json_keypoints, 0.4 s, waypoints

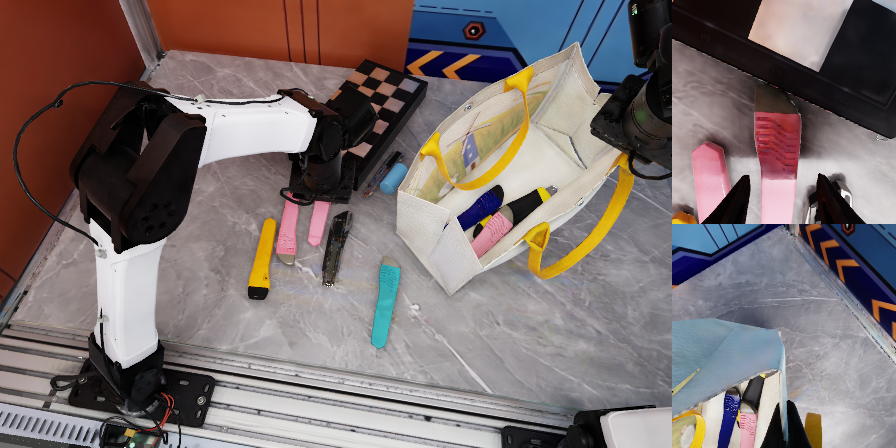R 332 -299 281, 53 -31 -79, -56 -83 -5, 4. L 369 103 38, 27 3 -96, 5 -100 -2, 49. Camera -120 3 687, 55 9 -83, 16 -99 0
{"right": {"points": [267.5, -261.8, 375.7, 338.2, -288.7, 281.8, 325.0, -308.5, 280.5]}, "left": {"points": [337.1, 99.2, 153.7, 371.1, 67.9, 37.6, 367.8, 137.1, 38.7]}}

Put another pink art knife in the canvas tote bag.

{"right": {"points": [266.7, -261.3, 375.2, 337.2, -289.5, 281.7, 326.1, -306.2, 280.5]}, "left": {"points": [340.8, 103.5, 133.5, 374.2, 71.9, 17.4, 370.8, 141.1, 18.3]}}
